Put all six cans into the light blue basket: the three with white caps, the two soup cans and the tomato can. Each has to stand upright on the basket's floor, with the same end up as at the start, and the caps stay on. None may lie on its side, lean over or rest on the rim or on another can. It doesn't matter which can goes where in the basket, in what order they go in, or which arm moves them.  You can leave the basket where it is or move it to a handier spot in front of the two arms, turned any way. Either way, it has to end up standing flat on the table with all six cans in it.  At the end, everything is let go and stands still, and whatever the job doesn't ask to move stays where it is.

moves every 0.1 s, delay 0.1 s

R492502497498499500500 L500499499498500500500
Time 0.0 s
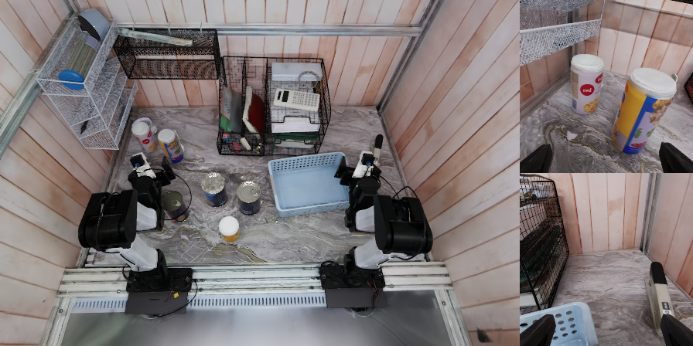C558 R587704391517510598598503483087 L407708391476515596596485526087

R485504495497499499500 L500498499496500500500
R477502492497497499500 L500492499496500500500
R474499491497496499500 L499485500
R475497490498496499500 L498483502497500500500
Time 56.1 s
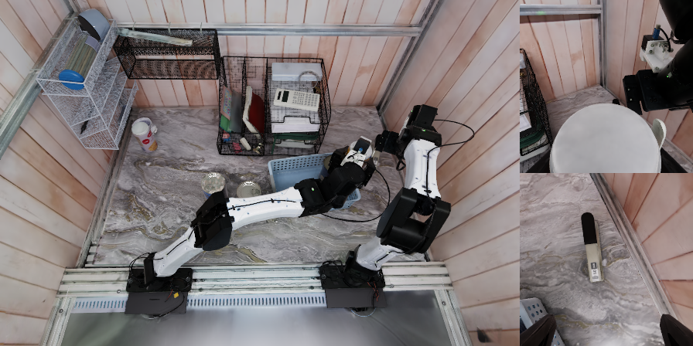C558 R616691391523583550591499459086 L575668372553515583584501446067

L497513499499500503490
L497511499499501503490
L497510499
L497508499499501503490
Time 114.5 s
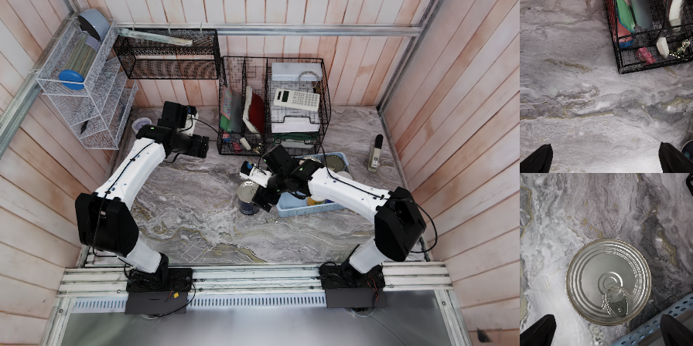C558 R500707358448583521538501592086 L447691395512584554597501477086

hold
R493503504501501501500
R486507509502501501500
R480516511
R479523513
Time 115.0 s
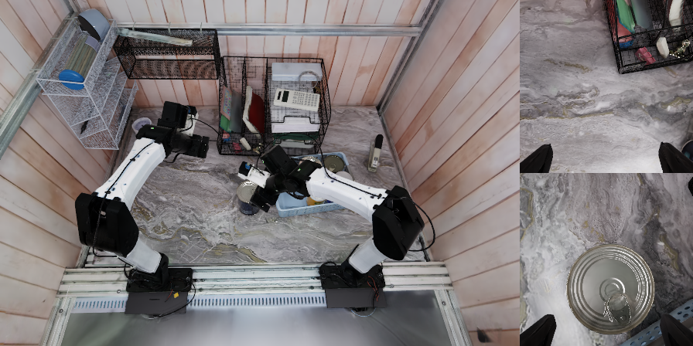C558 R498708359448583520537500593086 L447691395512584554597501477086

R481522513502503501500
R483521510501503501500
R488517507501503500500
R492515505500503500500
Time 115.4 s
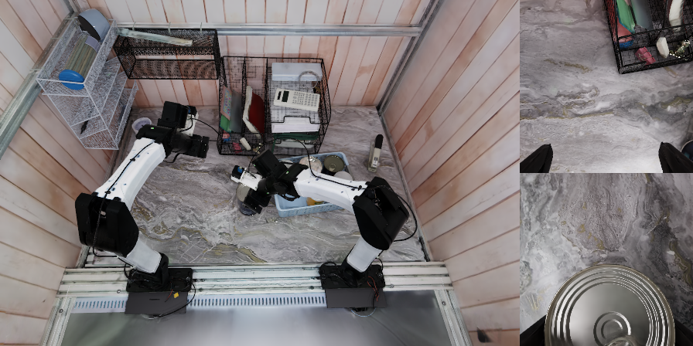C558 R492716361448583520536500593086 L447691395512584554597501477086

R496510504499503500500
R498506503499503500500
R499503503499503500500
R500502502
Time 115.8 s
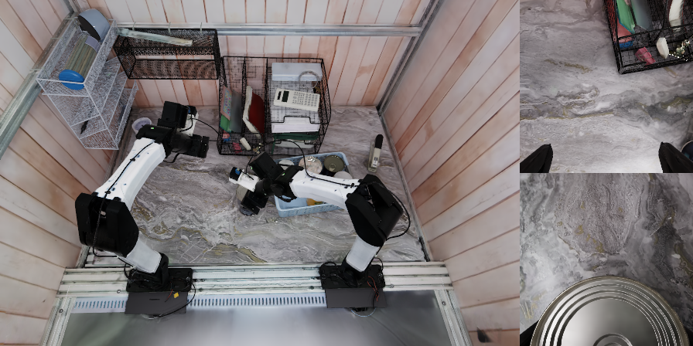C558 R491719362448583521536500593086 L447691395512584554597501477086

R500502502
R500502502
R500502502
R501502501
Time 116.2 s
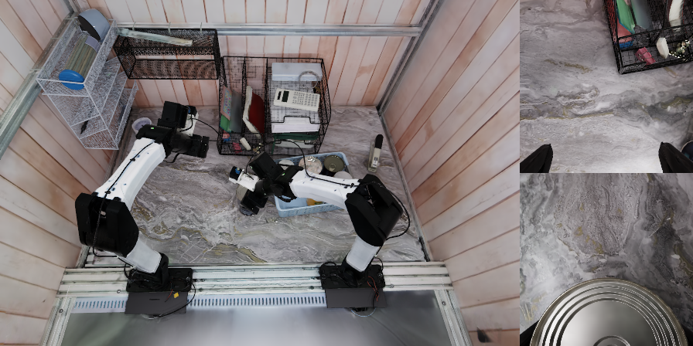C558 R490719362448583521537500593086 L447691395512584554597501477086

R500500501500501499481
R500499501501501499481
R500499501501500499485
R500499501501500499485
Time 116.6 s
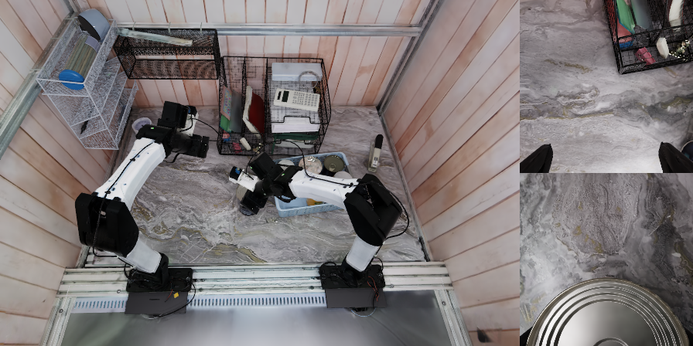C558 R490719362448583521538501592083 L447691395512584554597501477086

R500499501501500500485
R494484505504499504490
R487469509507499509490
R487459509507499509490
R487450510507499509490
R490437509506499509490
R492425508507499510490
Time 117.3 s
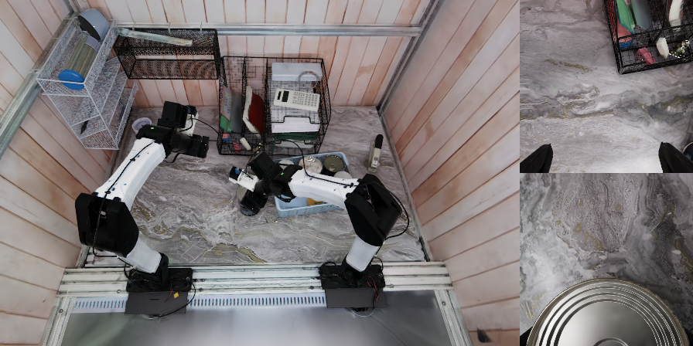C558 R491718361451585520539501592084 L447691395512584554597501477086

R491430508508499511490
R496428508509499512490
R500427508509500512490
R507424510509504512490
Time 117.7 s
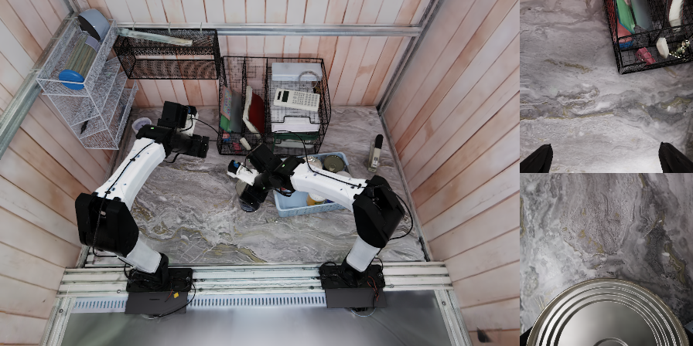C558 R491710361452585519539501592084 L447691395512584554597501477086

R512420512510507513490
R509430513511506513490
R514434514510508512490
R518438512509510511490
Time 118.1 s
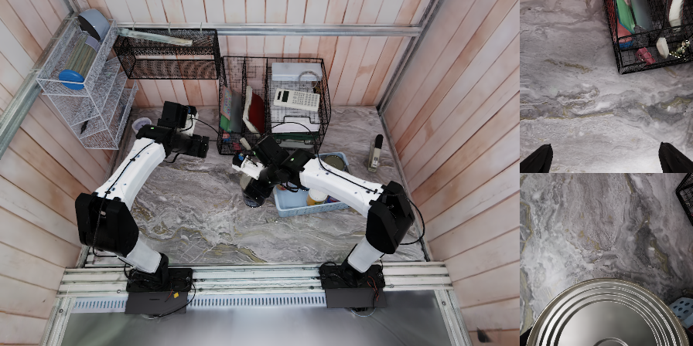C558 R496700361452585523543500590084 L447691395512584554597501477086

R528439510507512509490
R535436509507514509490
R531439509507512509490
R532442507506512508490
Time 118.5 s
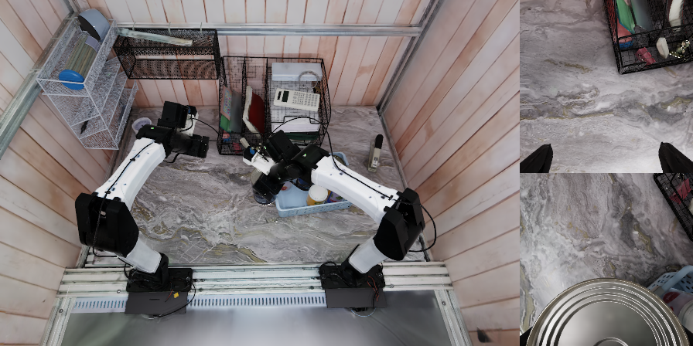C558 R505694362457587526552500585084 L447691395512584554597501477086

R534447506505512507490
R532452505505511507490
R536452505506512507490
R535452505507512507490
